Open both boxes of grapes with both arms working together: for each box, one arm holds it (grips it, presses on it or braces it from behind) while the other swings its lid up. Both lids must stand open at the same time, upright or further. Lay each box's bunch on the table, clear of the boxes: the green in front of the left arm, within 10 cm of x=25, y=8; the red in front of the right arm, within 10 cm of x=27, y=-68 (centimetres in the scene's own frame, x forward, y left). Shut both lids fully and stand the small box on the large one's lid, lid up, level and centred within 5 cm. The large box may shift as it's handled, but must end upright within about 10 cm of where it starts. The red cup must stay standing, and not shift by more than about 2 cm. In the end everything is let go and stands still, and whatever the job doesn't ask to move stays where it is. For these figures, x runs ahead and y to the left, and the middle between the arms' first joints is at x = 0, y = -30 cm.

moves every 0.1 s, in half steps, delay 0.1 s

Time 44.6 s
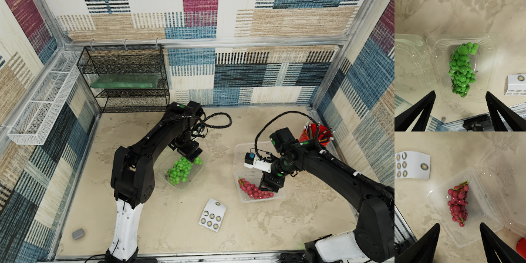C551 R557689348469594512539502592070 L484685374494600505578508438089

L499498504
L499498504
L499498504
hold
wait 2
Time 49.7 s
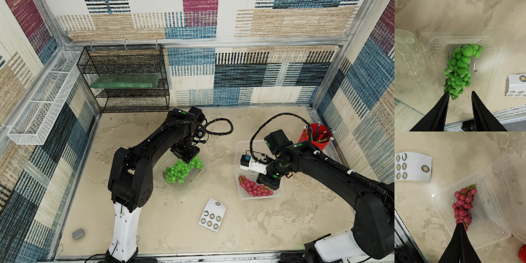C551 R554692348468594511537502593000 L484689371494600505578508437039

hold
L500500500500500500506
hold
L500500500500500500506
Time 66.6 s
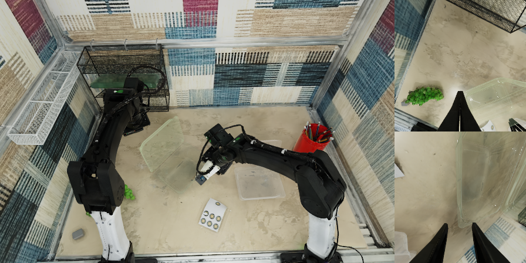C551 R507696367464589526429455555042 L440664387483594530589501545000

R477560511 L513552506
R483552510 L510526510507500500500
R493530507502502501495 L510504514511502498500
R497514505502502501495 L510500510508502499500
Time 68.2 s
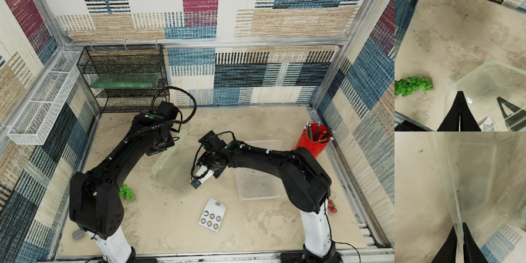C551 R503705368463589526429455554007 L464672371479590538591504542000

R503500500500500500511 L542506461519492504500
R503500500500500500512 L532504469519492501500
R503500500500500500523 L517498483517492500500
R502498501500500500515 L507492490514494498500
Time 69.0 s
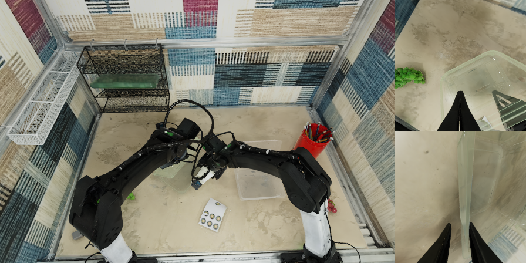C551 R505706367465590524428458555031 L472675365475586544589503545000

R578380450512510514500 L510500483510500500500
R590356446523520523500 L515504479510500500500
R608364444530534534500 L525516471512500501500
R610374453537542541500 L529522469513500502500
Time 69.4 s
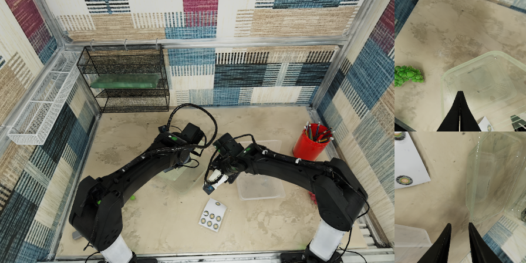C551 R519689355461587532435450557031 L475678363474585546590504544000

R620428453521560525506 L529528469513498502500
R627472453503576510506 L529532469513496499500
R632516452487582498505 L526540474511496498500
R646554439478584489500 L525548476508496499500
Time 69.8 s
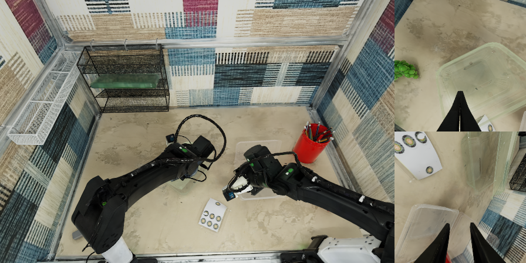C551 R538682346466581549460441570037 L480683358473583550590503544000

R646564432476578488500 L520550482506496499500
R640560435479572488500 L515552486
R607538453486558492500 L510548490
R579524468492544494500 L505542489
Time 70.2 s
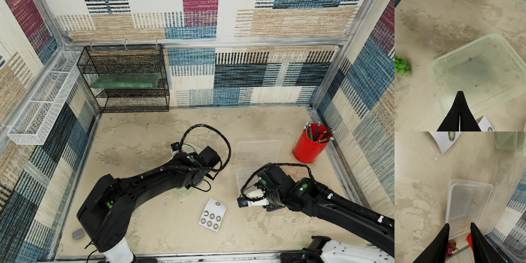C551 R556692336487588546480453586037 L483690355473582550590502545000

R545508485497528498500 L500542483496500502500
R526500494500516500500 L495554472486502502500
R514494500503510502500 L496554470483502503500
R509492501504506501500 L496552470482502502500
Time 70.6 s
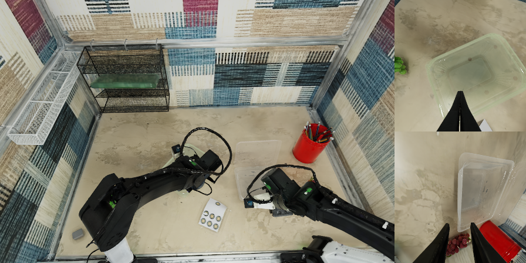C551 R563695333496590543491456590037 L484691356472580553589501545000

R506492502 L497538473484502501500
R505490503 L496522475486502500500
R505492503 L490482486490504500500
R500494503 L488440496496504499500
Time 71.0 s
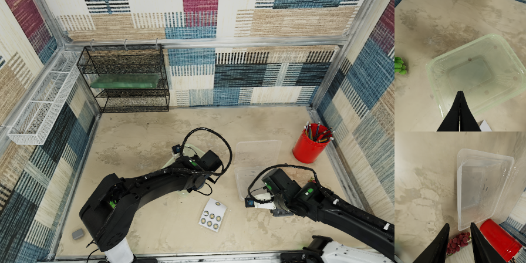C551 R564695333496589545493455589037 L484691356472580552589501545000

R500496503 L457412516494520498500
L420388536497536498500
L389382546494548498500
L390386547493560500500
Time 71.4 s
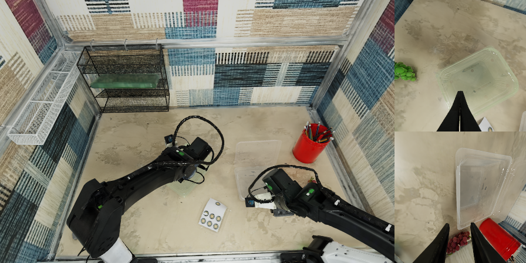C551 R564694333496589545493455589037 L475679360476582553591500542000

L406400546490570503500
L416406549490576503500
L420406546490580503500
L423402546492580501500
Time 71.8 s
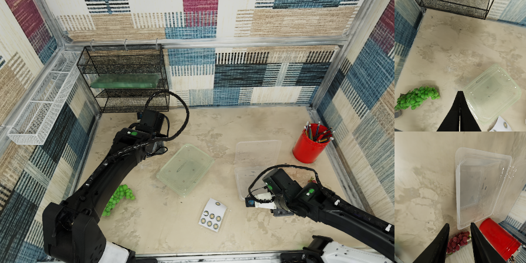C551 R564694333496589545493455589037 L453662371487583554597500523000

L435414542490578500500
L446432535488576499500
L471458516487564498500
L493472503489554495500
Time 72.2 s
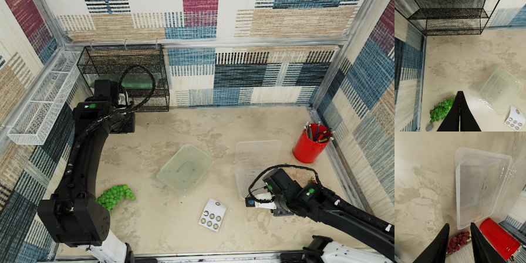C551 R564694333496589545493455589037 L433646382501584554600502495000

L515488489492540494500
L526494487496530495500
L525498489499520494500
L519496494502514494500
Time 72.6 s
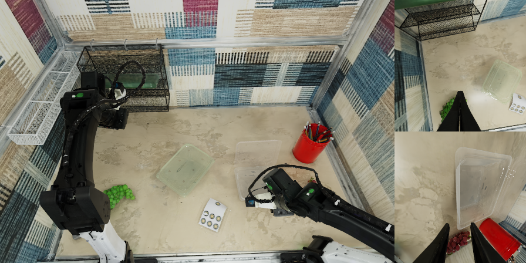C551 R564694333496589545493455589037 L433645382508587549598501482000

L517494497503510495500
L516492499503508495500
L513494499503506495500
L510494500502504497500
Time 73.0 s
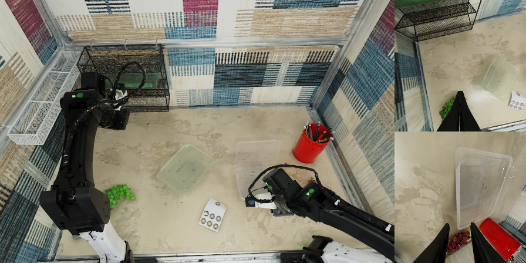C551 R564694333496589545493455589037 L434645381510587549598500479000

L506494499
L503494500
L501496498
L501496498
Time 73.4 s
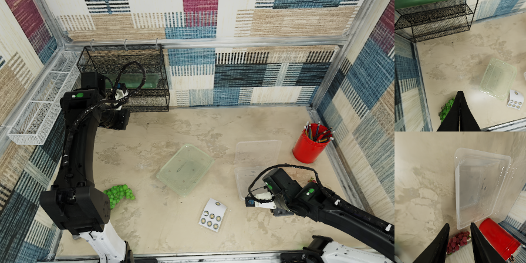C551 R564694334496589545493455589037 L435645381512586549597499477000

L500496500
L498496499
L498496499
L498496499
L498496499
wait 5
R500514503
R501528508
R501550516
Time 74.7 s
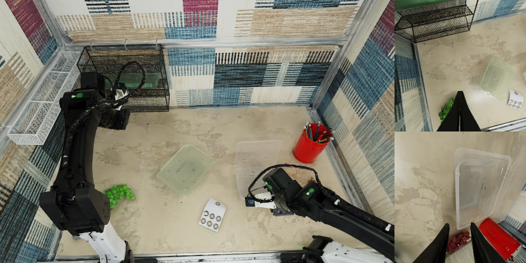C551 R564694334496589546493454589037 L435644381512586549597499477000

R503574520
R502574518
R495560521
R490534517504496505495
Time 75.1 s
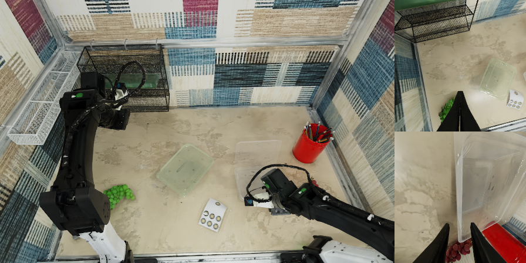C551 R566704338499590544494456590037 L435644381512586549597499477000

R491520509504496505495
R496516499502496504490
R500518493499498502490
R503520490497498500490
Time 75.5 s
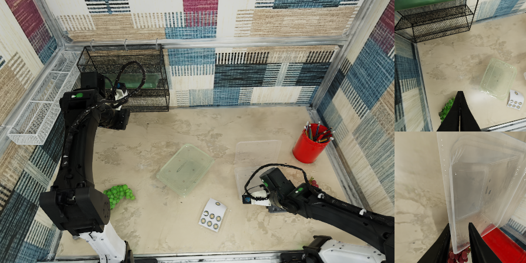C551 R564705340497588547494453588029 L435644381512586549597499478000

R504520491496498499490
R505510489496498499490
R506500487496498499490
R505474486496498499492
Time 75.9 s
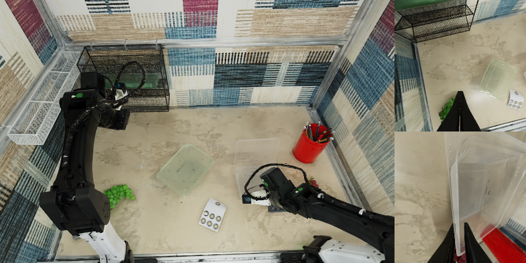C551 R564705340496588547493453588014 L435644381512586549597499478000

R504448488496500499494
R500442493499500502495
R501454491497500500495
R506484485494500498495
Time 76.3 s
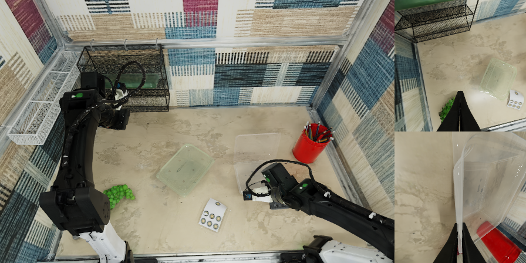C551 R564697341496588548493452588007 L435644381512586549597499478000

R506498485494500498505
R504502488
R500500493
R499498494
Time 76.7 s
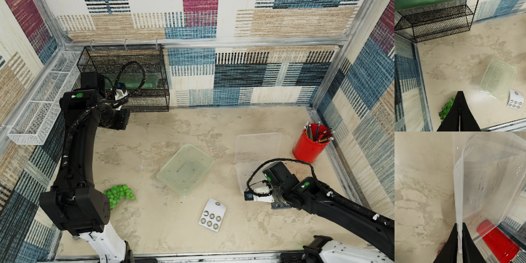C551 R565696340497589545493455589007 L435644381512586549597499478000

R498498496
R498498496
hold
hold
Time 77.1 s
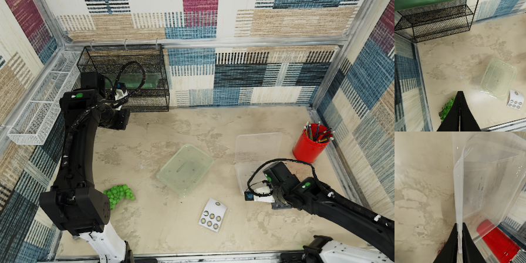C551 R565696339497589546493454589007 L435644381512586549597499478000

hold
hold
hold
R489498505505496503500
R477494508511492505500
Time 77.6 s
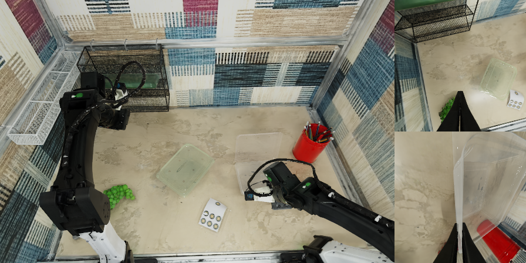C551 R565696339496589546493454589007 L435644381512586549597499478000

R441484524527480514500
R410476537538472522500
R381466553538460519500
R360452565534452517500
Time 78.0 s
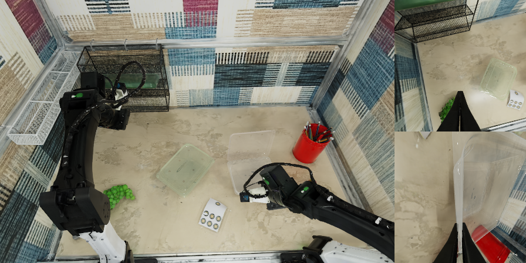C551 R556694341486583553489445583007 L435644381512586549597499478000

R345446576527444510500
R333432580524440507500
R330426578521436505500
R333430570519432501500
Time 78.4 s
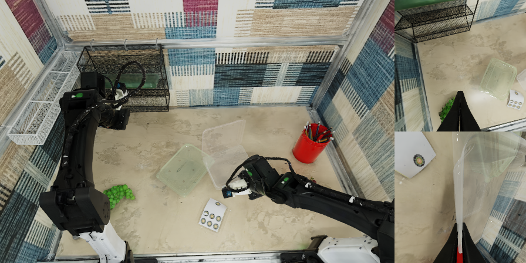C551 R536689351470578555471438573007 L435644381512586549597499478000

R337442561506434492500
R342450552496436482500
R365468539479442468500
R396492519467444457500
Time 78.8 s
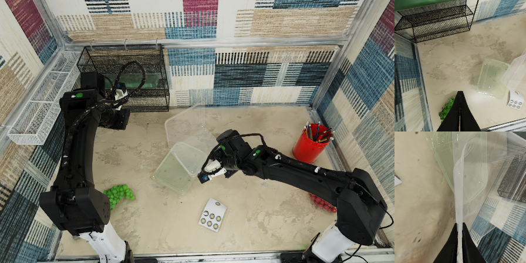C551 R509677364456577546451436559007 L435644381512586549597499478000

R445540495469460461500
R483580476474474467500
R511594461480484473500
R505578472487488484500
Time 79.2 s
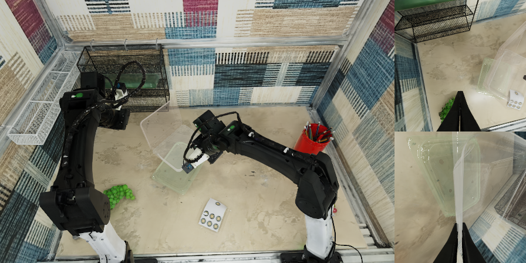C551 R498678368461587531433451556007 L435644381512586549597499478000

R498558482493490490500
R495544489495492494500
R494536491496492495500
R494536491496492495500
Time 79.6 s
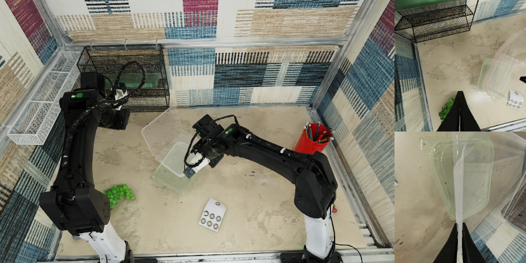C551 R499681367463588529432453556007 L435644381512586549597499478000

R495536489495492494500
R495536489495494494500
R496534488493494495500
R499532487492496494500
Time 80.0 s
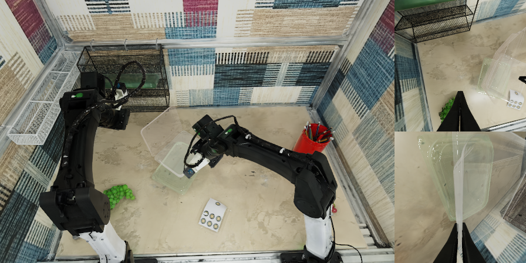C551 R498681368462587530432451554007 L435644381512586549597499478000

R502530487492496494500
R504524488492498494500
R504524488492498494500
R504522488492498494500
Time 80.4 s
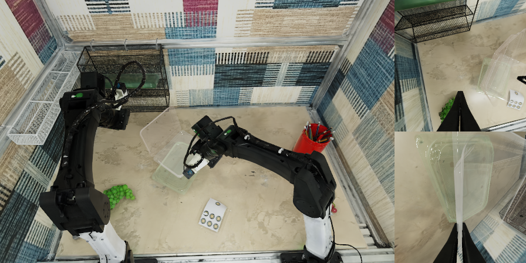C551 R498682368461587530431451553007 L435644381512586549597499478000

R504522488492498494500
R504522488492498494500
R504522488492498494500
R504522488492500494500
R504522488492500494500
R504522488492498494500
R504522488492498494500
R504522488492498494500
R504516491495500497500 L507504507
R502510494 L514510515
R502510494 L531522536
R502510494 L545536557
R502510494 L548562561
R502510494 L538582557
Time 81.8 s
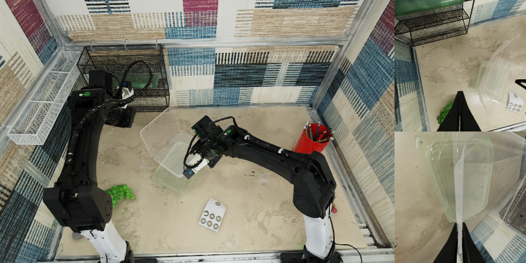C551 R498682368461587530431451553007 L440646385513586550597500476000

R502510494 L519576536498494499500
R502510494 L507566522497494500500
R502510494 L514542505
R502510494 L527522490
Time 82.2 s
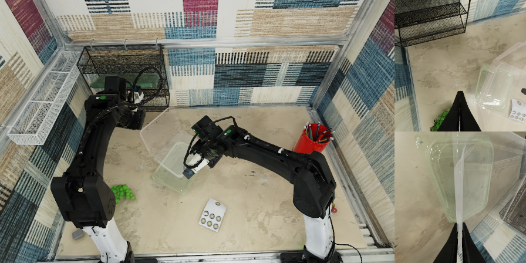C551 R498682368461587530431451553007 L444655390512586549597499477000

R502510494 L544502472503498500500
R502510494 L551480460508498499500
R502510494 L556470449515496496500
R502510494 L564474445518496496500
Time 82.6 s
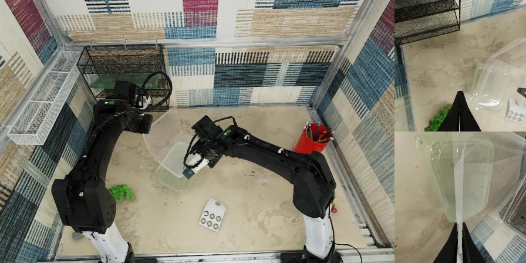C551 R498682368461587530431451553007 L453654385513585551597500476000

R502510494 L567492444516494494500
R502510494 L566504449515494496500
R502510494 L557516457515492496500
R502510494 L550520464515492496500
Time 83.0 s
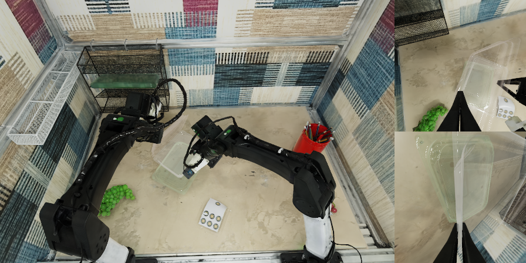C551 R498682368462587530431451553007 L464653376516581557597499474000

R502510494497500498514 L536520474515492496500
R502510494497500498511 L528518481514492498500
R502506497498500499521 L516514492511492498500
R501478508507502505514 L507510497508492499500
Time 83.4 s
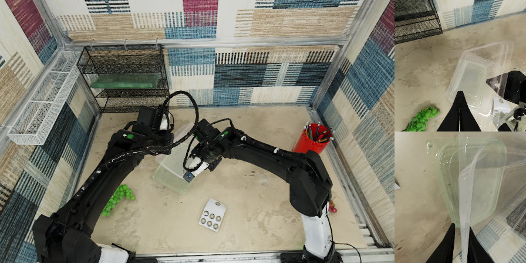C551 R498688365465591524428458555021 L471656370517577562597500474000

R501444516513504509508 L500508503506492499500
R506430512512504511500 L500510500503494500500
R523408499513504509500 L502512497
R539388486513504509500 L503514492502496501500
